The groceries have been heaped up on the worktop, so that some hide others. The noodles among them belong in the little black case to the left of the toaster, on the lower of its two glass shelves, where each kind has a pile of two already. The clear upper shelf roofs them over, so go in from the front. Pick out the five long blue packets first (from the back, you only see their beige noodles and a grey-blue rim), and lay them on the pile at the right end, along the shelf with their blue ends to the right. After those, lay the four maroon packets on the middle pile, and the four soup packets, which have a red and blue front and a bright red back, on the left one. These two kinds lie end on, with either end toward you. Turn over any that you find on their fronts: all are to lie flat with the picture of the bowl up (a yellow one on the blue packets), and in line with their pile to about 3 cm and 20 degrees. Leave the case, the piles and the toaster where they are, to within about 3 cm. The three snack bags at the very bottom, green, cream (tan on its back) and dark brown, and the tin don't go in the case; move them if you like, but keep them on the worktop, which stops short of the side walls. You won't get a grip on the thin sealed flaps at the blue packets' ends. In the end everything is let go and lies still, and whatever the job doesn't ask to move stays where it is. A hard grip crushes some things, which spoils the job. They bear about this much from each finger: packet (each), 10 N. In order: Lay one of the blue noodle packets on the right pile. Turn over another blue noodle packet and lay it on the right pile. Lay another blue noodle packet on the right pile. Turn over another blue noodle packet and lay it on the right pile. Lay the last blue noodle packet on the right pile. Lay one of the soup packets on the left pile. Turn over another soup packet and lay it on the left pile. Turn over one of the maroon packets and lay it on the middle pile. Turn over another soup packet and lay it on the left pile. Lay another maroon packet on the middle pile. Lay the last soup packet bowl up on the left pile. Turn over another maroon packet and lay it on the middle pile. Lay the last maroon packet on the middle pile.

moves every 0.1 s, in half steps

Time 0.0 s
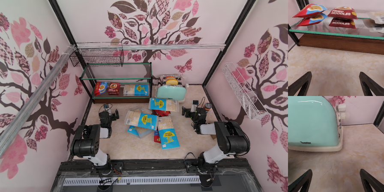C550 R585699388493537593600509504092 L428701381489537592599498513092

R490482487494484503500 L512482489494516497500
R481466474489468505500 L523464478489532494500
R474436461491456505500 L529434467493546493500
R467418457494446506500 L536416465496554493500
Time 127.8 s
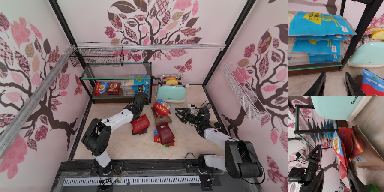C550 R554682367425524562518597484047 L497670396520538590598491483036

L554534496490562524500
L561538497487562518500
L562542496484564515500
L561544494484564515500
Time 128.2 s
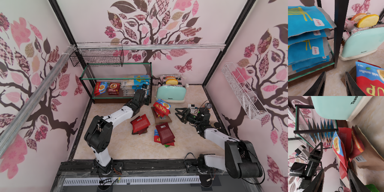C550 R554682367425524562518597484047 L504674398539545580591496458036

L557544493486562514500
L543534490488548511500
L538532488490544510500
L536528488491540511500
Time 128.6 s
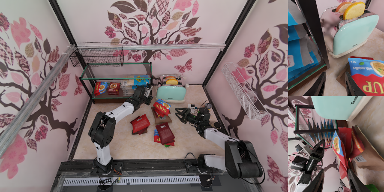C550 R554682367425524562518597484047 L510677399554551567580496440036

L533526494493538510500
L523526492494530508500
L517524492496526510500
L514520495497524508500
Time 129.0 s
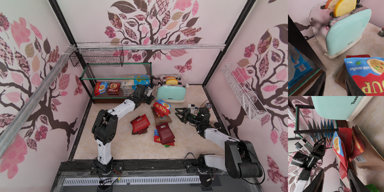C550 R554682367425524562518597484047 L514679399560555559572497430036

L517514500500522508500
L516514502500522508500
L514516500500522508500
L509518497498518507500
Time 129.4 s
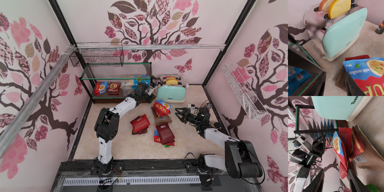C550 R554682367425524562518597484047 L516679401563555555566499425036

L503518492498512504500
L502516490497508503500
L502514490499508501500
L500514492499508501500
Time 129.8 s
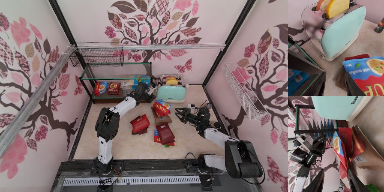C550 R554682367425524562518597484047 L517679401564556553564499424036

L500514492499506501500
L499514493
L499514493
L497516494
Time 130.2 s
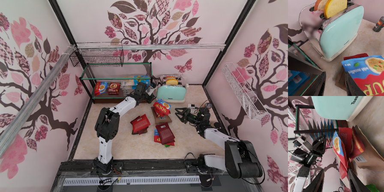C550 R554682367425524562518597484047 L517680400565556552563500422036

L499512496
L499506499
hold
hold
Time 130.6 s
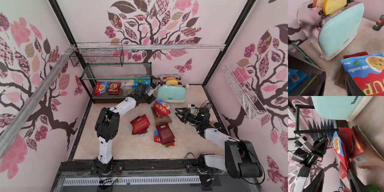C550 R554682367425524562518597484047 L517681400565557551563499422036

R496508510504502499500 L506524503503498500464
R492514521509502497500 L511548506506498500464
R484518532509504497500 L514566503503498500486
R479512536509506497500 L517572500500500500500
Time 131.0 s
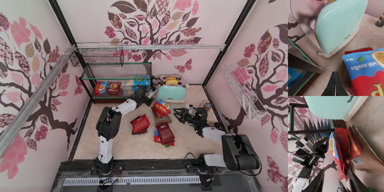C550 R551686369425526561520596482047 L516690400564558550563499422000

R471498542509506497500 L521538496
R466486546508506500500 L530504491
R479484536507508502500 L530482494507498496500
R482490531504508502500 L528478492507498496500
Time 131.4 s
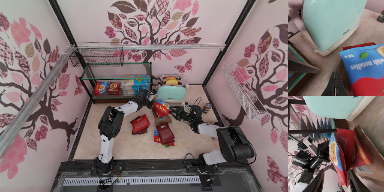C550 R545686374425526561521597484047 L519695398564559550562499421000

R484492527503506503500 L523482492506498497500
R481494529501506501500 L519484493
R485492525503506503500 L519482493
R488492520503504503500 L514480495
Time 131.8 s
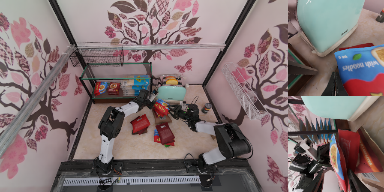C550 R542687377425527561521596484047 L520695397564559550562499421000

R490494515 L513480496
R487494515 L513480496
R486492514503502503500 L514480495
R487492515 L514480495
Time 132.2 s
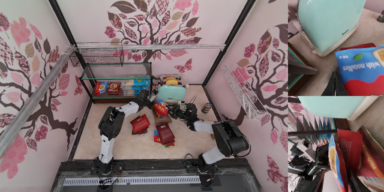C550 R539688378425527560521596483047 L520695398563559551562500422000

R491490514 L514480495
R497490511 L513480493
R501490507 L510482496
R501492507 L506482497
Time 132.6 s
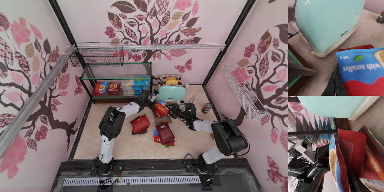C550 R539688379425527560521596483047 L521695397563558551563500422000

R501492507 L501484499
R501490507 L500484500
R503492506 L500486500
R501492504 L500488500
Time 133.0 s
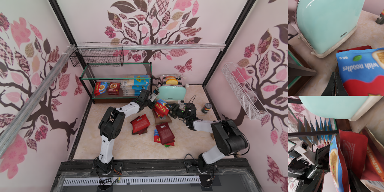C550 R539687380425526561520597483047 L521694397564557551563500422000

R500496503 L500492500
hold
hold
hold
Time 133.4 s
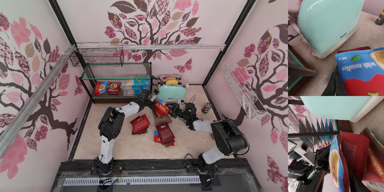C550 R539686380426525562520597484047 L521693397564557552563500422000

hold
R500498500500500500478
R500494500500500500478 L500498500
R500494500500500500489 L476482495507506499500
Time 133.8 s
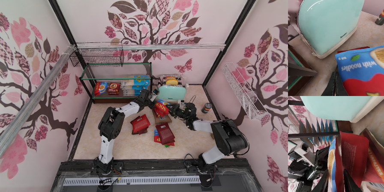C550 R539686380426525562520597484029 L521693397564557552563500422000

R500494500 L453464492514512497500
R500494500 L438454490518516496500
R516484476496488501500 L435444479528518498500
R528476451491476503507 L437450466537518501500
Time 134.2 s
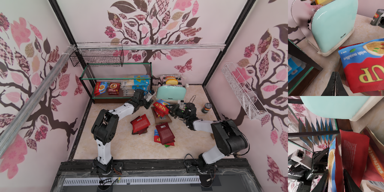C550 R539686379424526560519597483029 L513686393568552552558506419000

R532472441491470503500 L451468458534518504500
R540478437500464506500 L459474454535518505500
R541492433501458507500 L456478451538518505500
R545500432505456509500 L452484447537516506500
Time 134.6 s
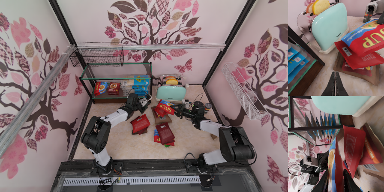C550 R548681374417523551518597485029 L506683382571545554551519416000

R533502433505456509500 L447480445539518509500
R517500434507456510500 L446476449541518511500
R507500441504460510500 L450484456535518511500
R477484461511462509500 L447486459535518511500
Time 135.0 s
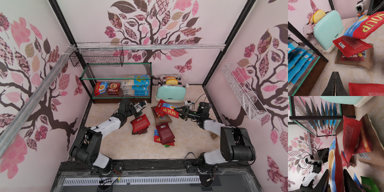C550 R552681368410519538517598491029 L497679373574537556543536418000

R448468483518460507500 L443490458537520512500
R449468493517468506500 L453498465531516512500
R439466494515470507500 L457496472529516511500
R434466494511472509500 L459496478528518512500
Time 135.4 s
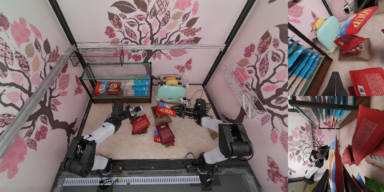C550 R543676368405514526515599501029 L490676367577531556536551422000

R421466498508472509500 L451500478528516512500
R417464500503472509500 L448496478529516513500
R419462500500474508500 L451496478529516513500
R422466500497476508500 L452496479529516513500
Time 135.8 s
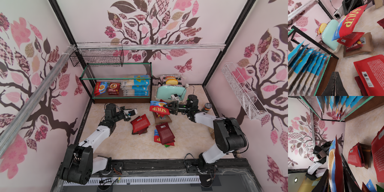C550 R529671369401510513511599506029 L481673364578526557529566430000

R421468498493476507500 L451498481528516512500
R421472498490476507500 L451498481528516512500
R424470498490476507500 L451496481528516512500
R424472498489476505500 L452494482528516512500
